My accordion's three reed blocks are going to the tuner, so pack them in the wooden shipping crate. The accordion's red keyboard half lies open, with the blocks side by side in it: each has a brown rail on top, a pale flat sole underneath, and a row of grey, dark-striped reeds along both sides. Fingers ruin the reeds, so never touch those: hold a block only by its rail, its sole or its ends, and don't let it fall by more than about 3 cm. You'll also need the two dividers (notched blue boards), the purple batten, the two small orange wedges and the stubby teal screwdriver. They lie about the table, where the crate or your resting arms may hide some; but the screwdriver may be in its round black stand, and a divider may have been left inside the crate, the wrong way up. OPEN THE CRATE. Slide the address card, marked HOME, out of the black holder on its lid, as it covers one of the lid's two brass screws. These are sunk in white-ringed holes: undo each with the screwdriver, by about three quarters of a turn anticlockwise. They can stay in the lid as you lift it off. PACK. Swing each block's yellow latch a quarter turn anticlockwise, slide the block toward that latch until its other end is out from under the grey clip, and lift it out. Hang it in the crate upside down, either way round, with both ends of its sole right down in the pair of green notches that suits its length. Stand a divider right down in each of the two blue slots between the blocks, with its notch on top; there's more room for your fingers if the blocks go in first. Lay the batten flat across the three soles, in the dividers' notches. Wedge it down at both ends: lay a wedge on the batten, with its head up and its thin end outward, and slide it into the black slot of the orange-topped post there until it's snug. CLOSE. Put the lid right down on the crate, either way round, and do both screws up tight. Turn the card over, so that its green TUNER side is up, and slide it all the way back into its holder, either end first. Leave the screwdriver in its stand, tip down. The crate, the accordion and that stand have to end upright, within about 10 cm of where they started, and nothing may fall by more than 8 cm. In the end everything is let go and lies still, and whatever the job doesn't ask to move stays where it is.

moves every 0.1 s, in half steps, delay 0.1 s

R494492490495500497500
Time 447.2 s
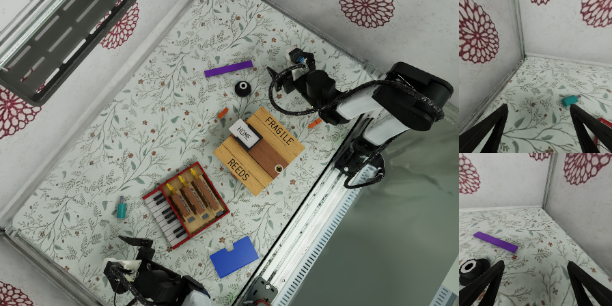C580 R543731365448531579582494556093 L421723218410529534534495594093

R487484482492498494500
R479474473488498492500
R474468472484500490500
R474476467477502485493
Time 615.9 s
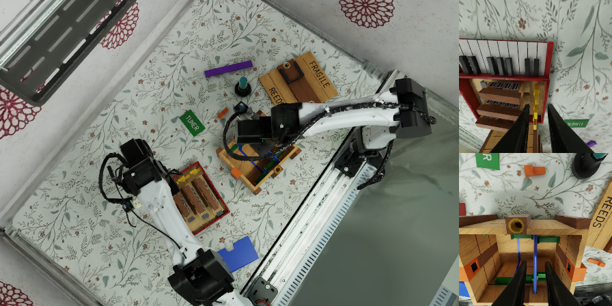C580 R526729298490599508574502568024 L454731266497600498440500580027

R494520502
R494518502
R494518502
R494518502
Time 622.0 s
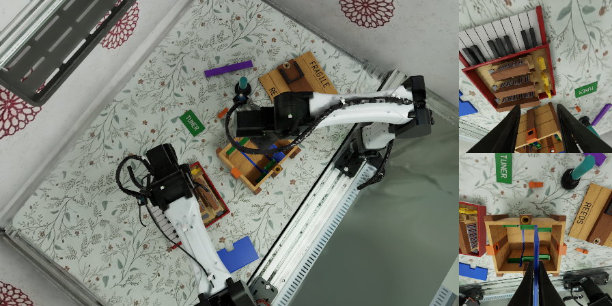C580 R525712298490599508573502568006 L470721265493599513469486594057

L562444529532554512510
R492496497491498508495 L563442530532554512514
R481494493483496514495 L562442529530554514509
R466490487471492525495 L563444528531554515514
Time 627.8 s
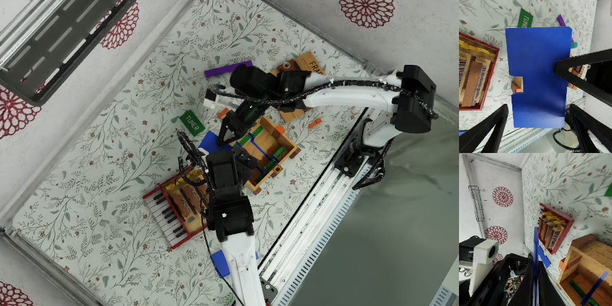C580 R495705288437548439531588537006 L503705277506583555550450571092

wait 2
L500498500501502502474
L500500500501502502474
L500498500501502502486
L500498500501502502493
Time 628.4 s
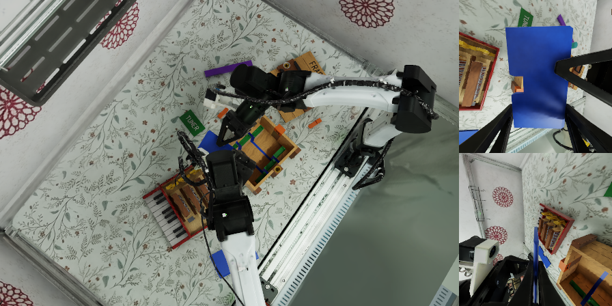C580 R495704288437548439531588537006 L503705277506583555550450571074

L500498500501502502493
L500498500501502502493
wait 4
R500500500500500500515
R500500500500500500515
R500500500500500500512
hold
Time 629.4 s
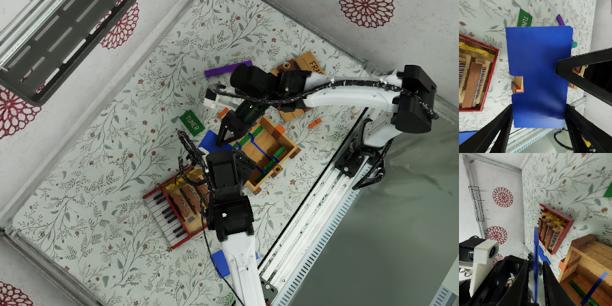C580 R495704288437548439531588537019 L503705277506583555551450570074

hold
hold
R512492511
R524482522
R542474540
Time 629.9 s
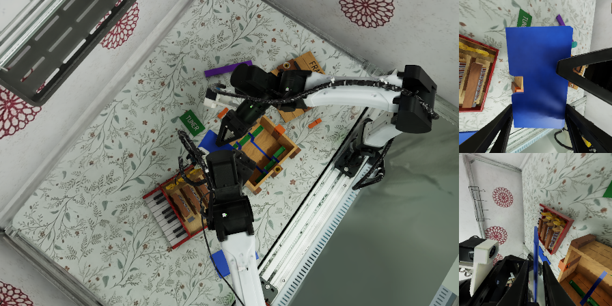C580 R495704289437548439531587538019 L503705277506583555551450570074

R553470549498496501500
R547478536498494501500
R539484524497490503500 L483506504496500501490
R531486515497490503500 L465514509492502507490
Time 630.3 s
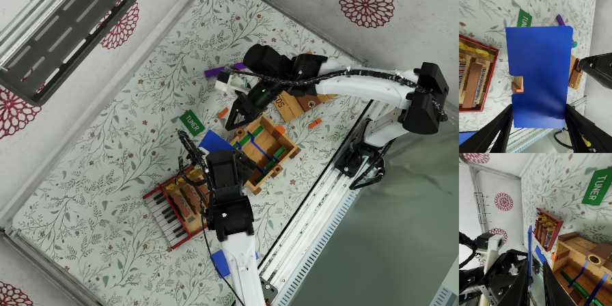C580 R502701299435549442532587538019 L503705277506583555551450570074

R521486506495490504500 L442528515488506510490
R511484501495492504500 L422538522485510516490
R505484490495492504500 L419540522483512517490
R501482489495492504500 L421542518482514518490
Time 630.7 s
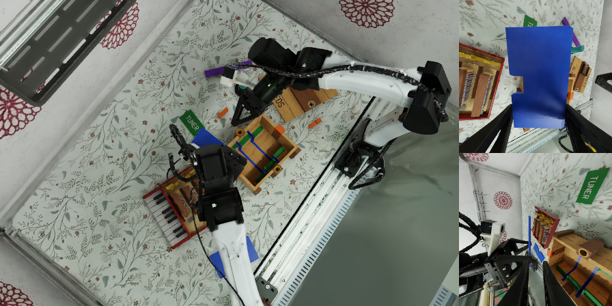C580 R505701301436549441531587539019 L495709279504586551554455571074

R499482490495494504500 L423542518480516520490
R498482491497496503500 L424544515480516520490
R498486494 L421550515480516520490
R499490496 L421554512479516518490
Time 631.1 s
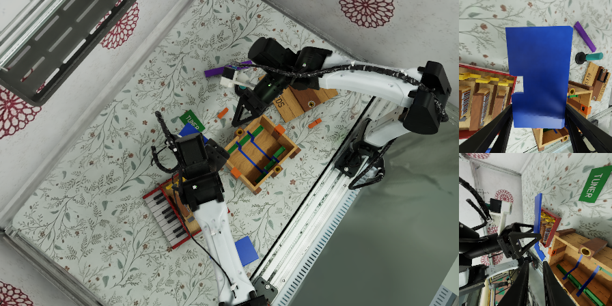C580 R505700300436548440530587538019 L484715284499590545562466571074

R499496496 L423554511479514518490
L423556511479514518490
L424560510479514518490
L426560508480514517490
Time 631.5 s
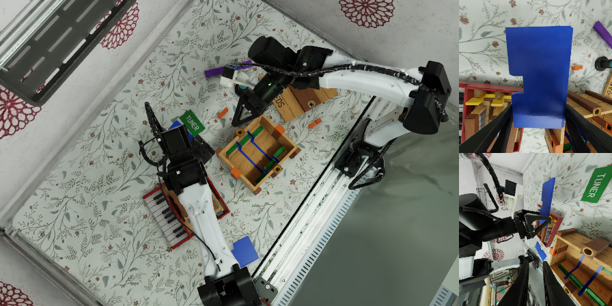C580 R505699300436547439529588538019 L473723287493593537568477569074

L424564507479514515490
L424566507479512515490
L426564506479512515490
L436564502480512514490
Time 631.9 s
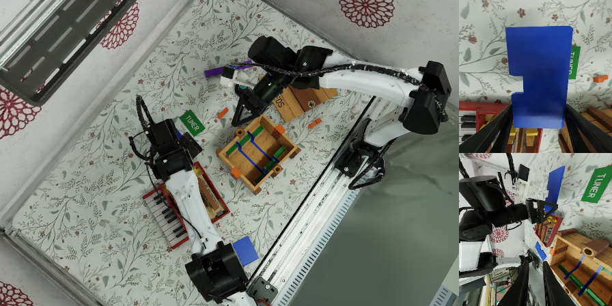C580 R505699300436547439529588538019 L462732291488594531573487567074

L446560499482510513490
L455552497485508510490
L461544497487506509490
L468532496490504506490
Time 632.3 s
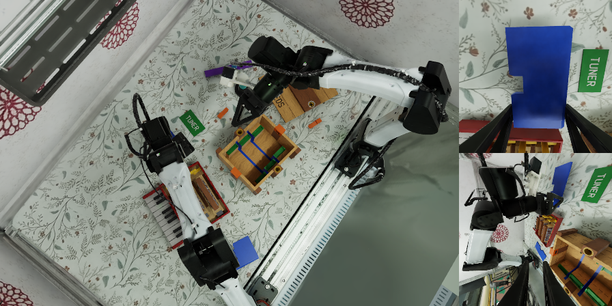C580 R505699300436547439529588538019 L455741292484595526577495564074

L475528495493502504490
L481528493494502502490
L484530493494502502490
L485536492494500502490
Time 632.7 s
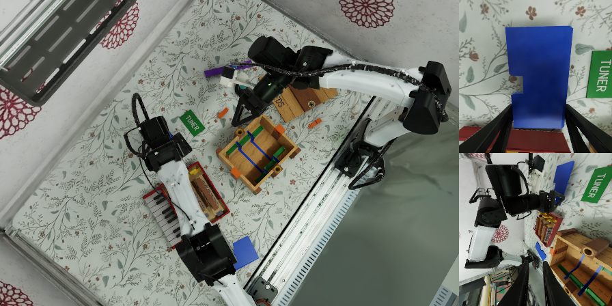C580 R505699300436547439529588538019 L453742293483595525578497563074

L487542490493500501490
L490546488492500499490
L491548487490500498490
L491542484490500498490
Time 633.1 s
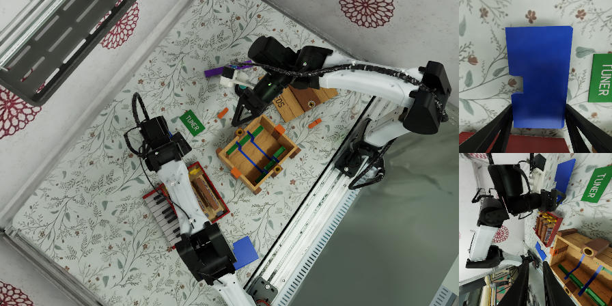C580 R505699300436547439529588538019 L452744294482595526578498562074

L491536484492500499490
L491530484492500499490
L491528484493498498490
L491524487493498498490
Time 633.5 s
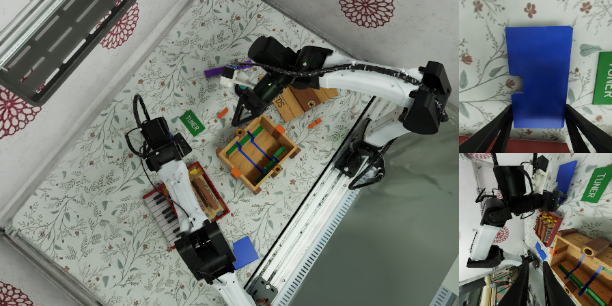C580 R505699300436547439529588538019 L453746293482595526578498562074

L491524487493498498490
L494522487493500498490
L497516490494500500490
L499508493
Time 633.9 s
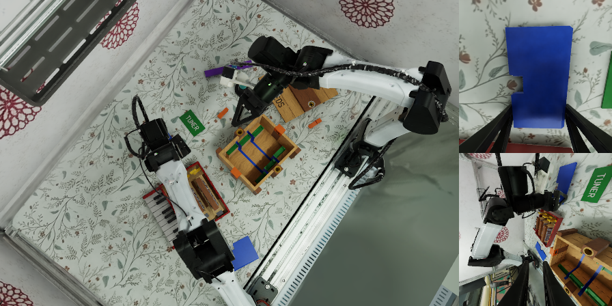C580 R505699300436547439529588538019 L451748292482595524578499563074

L502502496
hold
L503500497
L503500497
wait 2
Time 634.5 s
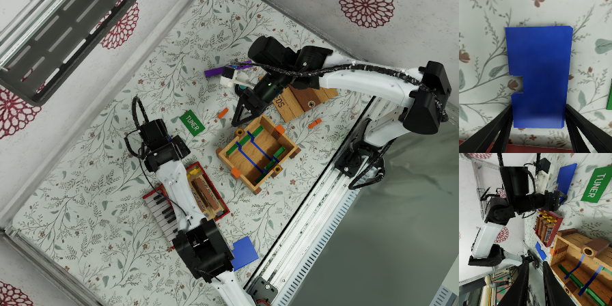C580 R505699300436547439529588538019 L451749292482596523578499563074

hold
hold
L502500499499500498517
L502500499499500498517
L502500499499500498512
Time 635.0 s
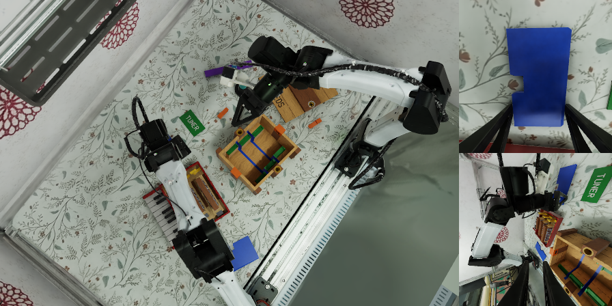C580 R505699300436547439529588538019 L451749292482596523578500563083

hold
hold
hold
L503482500
L504464499
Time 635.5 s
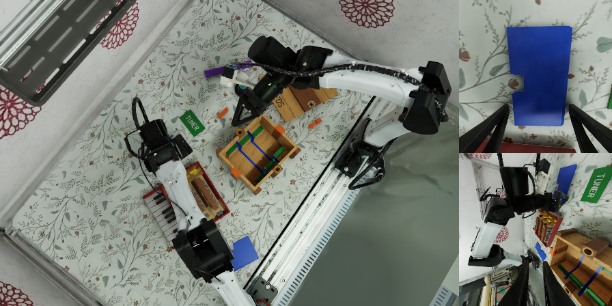C580 R505699300436547439529588538019 L451749291483596522578500563090

L517434486504502502493
L530410474510502505493
L549388453516504510483
L559364449525506513486
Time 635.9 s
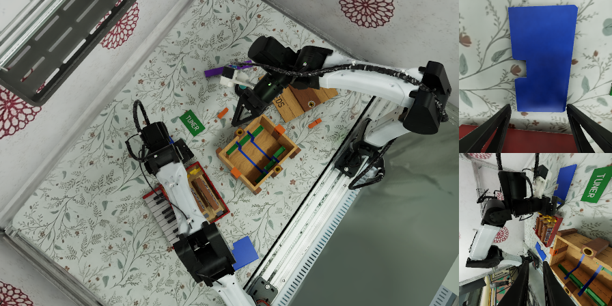C580 R505699300436547439529588538019 L454746285485597518578501563081

L560376459530506516479
L553400470531506518486
L546430474527504516492
L546454468526502515486
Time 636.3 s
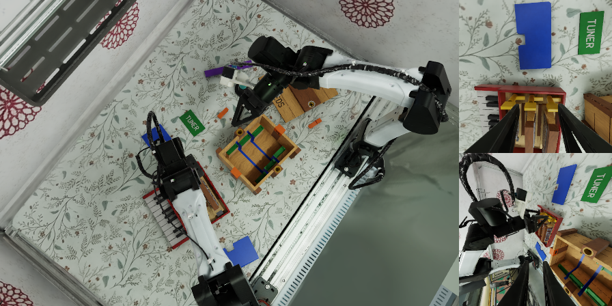C580 R505699300436547439529588538019 L466731274481595526581500559058

L548460467527502516486
L546462468529500515492
L538464480529500515490
L526470491529498515490
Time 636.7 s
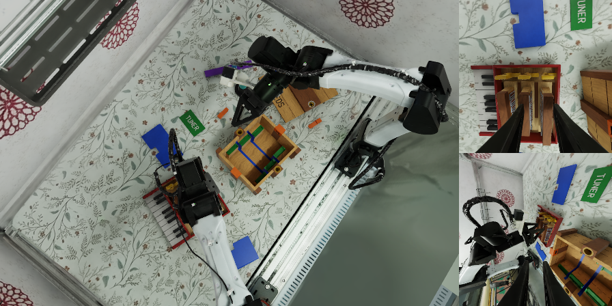C580 R505699300436547439529588538019 L475729264479593530583501556042

L520478496526498512495
L516482497525498510500
L513478502523498509500
L508476509521496509500
